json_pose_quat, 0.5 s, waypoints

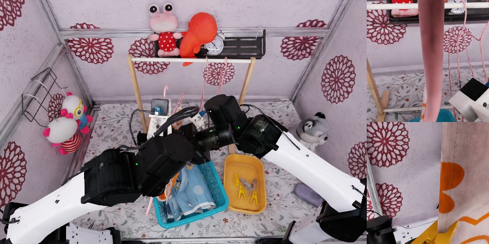R 184 87 382, -1 87 -50, -7 -50 -86, 53. L 210 97 467, 96 -13 -26, -14 -99 -1, 4. Camera -130 61 886, 64 -1 -77, -2 -100 -1
{"right": {"position": [0.184, 0.087, 0.382], "rotation": [0.500, -0.865, 0.027, 0.019], "gripper": 0.053}, "left": {"position": [0.210, 0.097, 0.467], "rotation": [0.039, 0.791, -0.056, 0.608], "gripper": 0.004}}

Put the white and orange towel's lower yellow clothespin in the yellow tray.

{"right": {"position": [0.184, 0.081, 0.377], "rotation": [0.498, -0.867, 0.028, 0.021], "gripper": 0.040}, "left": {"position": [0.210, 0.097, 0.466], "rotation": [0.038, 0.791, -0.057, 0.608], "gripper": 0.000}}
